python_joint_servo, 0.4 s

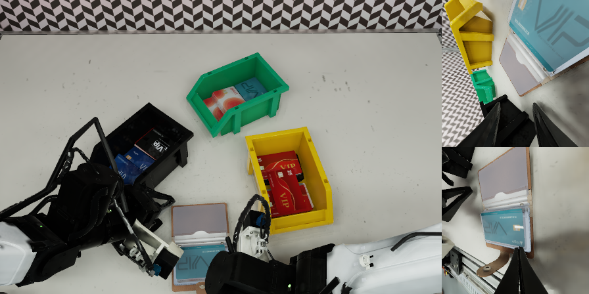R joints 80 85 32 -5 18 79, 104 -6 17, 39 43 -81, 3 -89 -46, 0. L joints -38 67 13 15 9 98, 219 103 42, 50 -59 -63, -41 48 -78, 50. Camera -122 -3 715, 58 0 -81, 0 -100 0
right.servo_j([1.395, 1.480, 0.551, -0.087, 0.306, 1.377])
right.gripper.move(0.000)
left.servo_j([-0.667, 1.171, 0.232, 0.259, 0.158, 1.714])
left.gripper.move(0.050)

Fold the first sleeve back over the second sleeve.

right.servo_j([1.392, 1.486, 0.560, -0.113, 0.294, 1.375])
left.servo_j([-0.608, 1.252, 0.166, 0.505, 0.245, 1.744])
